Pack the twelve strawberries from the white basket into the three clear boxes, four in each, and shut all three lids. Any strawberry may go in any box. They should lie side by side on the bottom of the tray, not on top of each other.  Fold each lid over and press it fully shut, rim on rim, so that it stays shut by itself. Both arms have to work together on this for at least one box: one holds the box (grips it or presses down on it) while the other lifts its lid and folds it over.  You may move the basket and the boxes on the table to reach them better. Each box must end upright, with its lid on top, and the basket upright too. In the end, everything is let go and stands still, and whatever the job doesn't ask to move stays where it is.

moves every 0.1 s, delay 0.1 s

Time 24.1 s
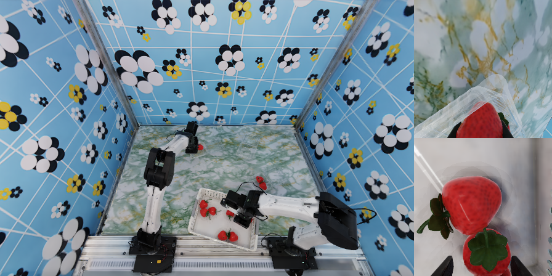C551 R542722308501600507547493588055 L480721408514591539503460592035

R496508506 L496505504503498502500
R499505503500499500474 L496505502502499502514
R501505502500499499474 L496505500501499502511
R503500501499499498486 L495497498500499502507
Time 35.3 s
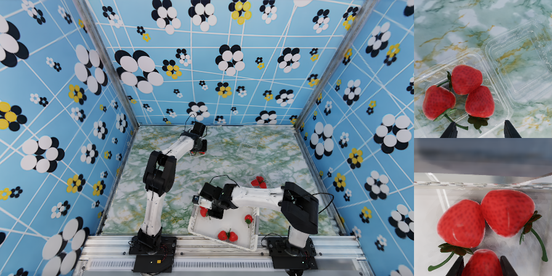C551 R506719315478597505522500597034 L489710401516589543599487490045

R540436512499499497500 L458490425499538529511
R559452518497499492500 L453489417500548535511
R580468525495498488500 L458485410500557539507
R591473529495497487500 L465482409499562541500
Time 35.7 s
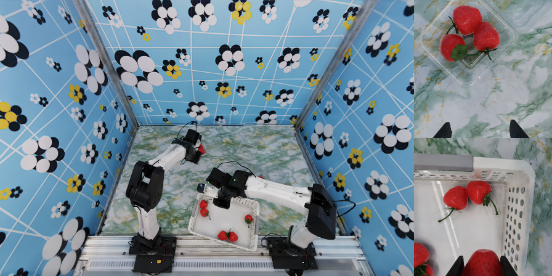C551 R514700322477597507523498597034 L478706379509592537589509456056

R596488530495495487500 L482484409496565542500
R596501528495493488500 L495489406492566543500
R592518524495491488500 L510493406488566542500
R589529521494490488500 L517495406485565542500
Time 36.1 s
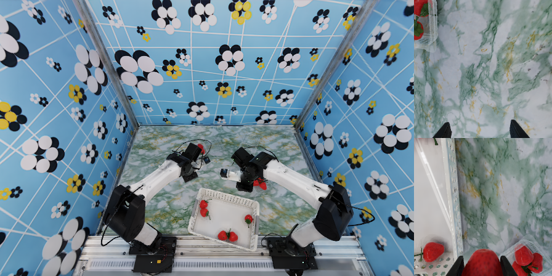C551 R543698337489599505527498596034 L477699353499593535537533413056

R571527517496490490500 L528497409483562541500
R555523516497491493500 L535495413483560539500
R533517510498491495500 L537504428484552534500
R519511504498493497500 L532516439485544531500
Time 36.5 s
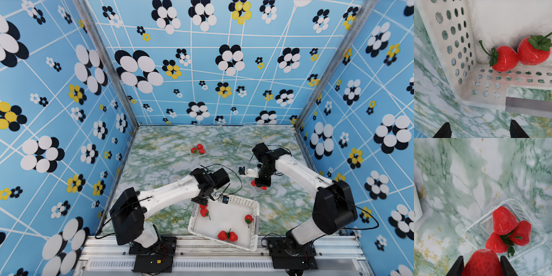C551 R566706345498600501524499597034 L495698325489596527462521410056

R510505499499495498500 L515520456488532526500
R505503497499497499500 L508516469491523520500
R505503495 L497506482494513512500
R504502494 L493499490496507508500
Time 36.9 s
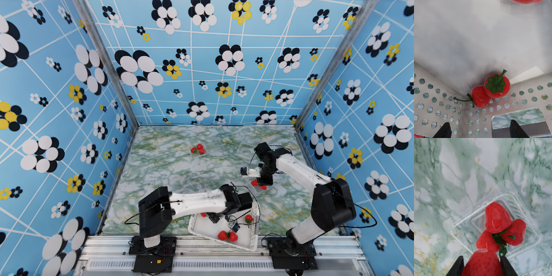C551 R568708346500600502519498598034 L507705312478595524431502428056

R505502494 L489497493497504507500
R504502493497500499500 L489496494497503506500
R504501494 L488497494498502506500
R503500495 L488497494498502506500
